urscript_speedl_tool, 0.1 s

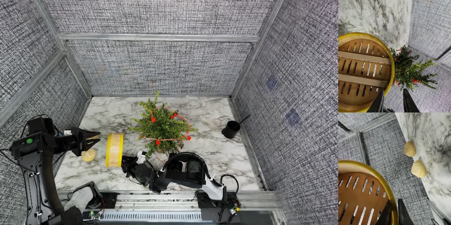R -244 749 312, -81 3 59, -19 93 -31, 9. L -305 563 328, 61 55 57, 12 -77 62, 28. Camera 860, 1 77 64, 100 -1 0

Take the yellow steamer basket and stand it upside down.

speedl(in_tool([0.000, 0.000, 0.000, 0.00, 0.01, 0.03]), a=5) # right
rq_move(255) # right
speedl(in_tool([0.031, -0.009, 0.083, 0.07, -0.14, 0.07]), a=5) # left
rq_move(181) # left
